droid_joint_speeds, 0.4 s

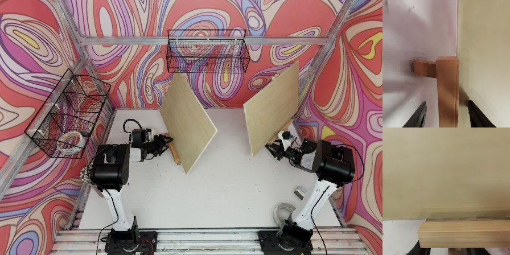R joints -25 123 53 33 -68 -30, 440 -347 44, 68 69 -23, 70 -71 -8, 41. L joints -1 113 53 20 47 -53, 444 183 53, 53 -73 -43, 18 -40 90, 51. Camera -130 62 879, 64 0 -77, -1 -100 -1

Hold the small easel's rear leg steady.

[-0.15, -0.30, -0.29, -0.21, -0.10, -0.29, 0.56, 0.13, -0.26, -0.10, -0.23, 0.04, 0.19, 0.44]
